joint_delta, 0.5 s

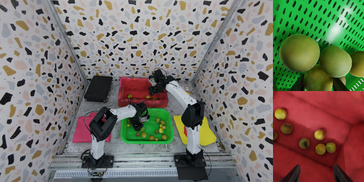R joints 25 121 118 -60 -1 3, 460 -86 184, 38 18 -91, 41 -91 -1, 55. L joints -44 111 73 -53 11 16, 219 44 32, -14 -12 -98, -86 -48 18, 46. Camera -121 69 891, 64 -2 -77, -1 -100 2

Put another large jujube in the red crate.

R531383422450538504501 L504487519471499496492
